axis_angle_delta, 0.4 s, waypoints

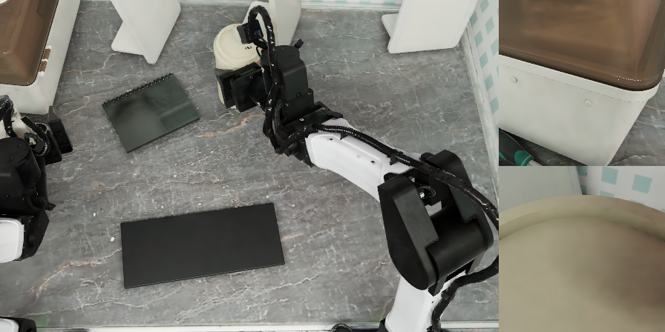R 492 -39 134, 78 42 -46, 48 -88 0, 80. L 386 343 100, 90 31 -30, 31 -95 -2, 94. Camera -1 -1 851, 38 -7 -92, -1 -100 7

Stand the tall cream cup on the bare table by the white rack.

right position: 0.2 -0.3 -1.8; rotation: -0.66 -0.75 0.07 0.2; gripper: 7.4
left position: 0.0 0.0 0.0
